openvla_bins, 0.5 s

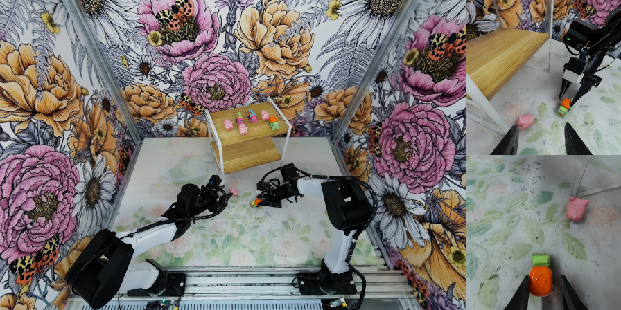R 123 206 943, -77 40 49, 1 -77 64, 34. L -28 143 824, 73 -28 62, 64 58 -50, 44. Camera 893, 1 -64 -77

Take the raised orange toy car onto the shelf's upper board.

128 129 128 129 128 128 47 165 159 135 129 174 175 124
